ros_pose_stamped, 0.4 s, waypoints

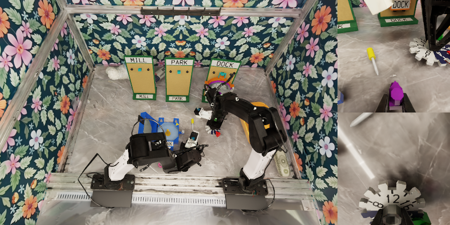R 289 -179 53, -1 -1 -100, 89 -46 -1, 21. L 224 -83 35, 88 -36 -31, -38 -93 2, 16. Camera -187 37 990, 51 2 -86, 3 -100 0
right_pose: {position: {x: 0.2886, y: -0.1791, z: 0.0528}, orientation: {x: 0.855, y: 0.518, z: -0.006, w: 0.000}}
right_gripper: {position: 0.0207}
left_pose: {position: {x: 0.2241, y: -0.0828, z: 0.0354}, orientation: {x: 0.794, y: -0.151, z: 0.576, w: 0.120}}
left_gripper: {position: 0.0155}

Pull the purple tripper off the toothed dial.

right_gripper: {position: 0.0102}
left_pose: {position: {x: 0.2245, y: -0.0810, z: 0.0226}, orientation: {x: 0.801, y: -0.154, z: 0.567, w: 0.118}}
left_gripper: {position: 0.0096}
